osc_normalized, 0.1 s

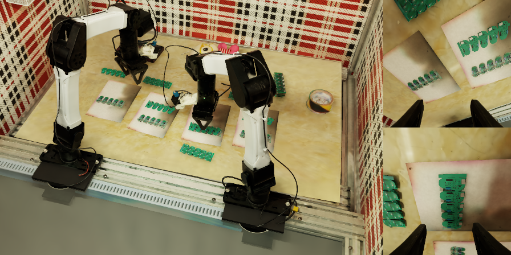R 243 -86 58, -2 -1 -100, 100 0 -2, 58. L 314 198 134, -4 2 -100, -55 -83 0, 58. Camera -705 -290 1068, 66 18 -73, 26 -97 0

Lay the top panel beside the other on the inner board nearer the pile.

[0.000, 0.000, 0.000, 0.000, 0.000, 0.000, -0.33, 0.001, 0.015, 0.009, 0.000, -0.001, 0.032, -0.31]
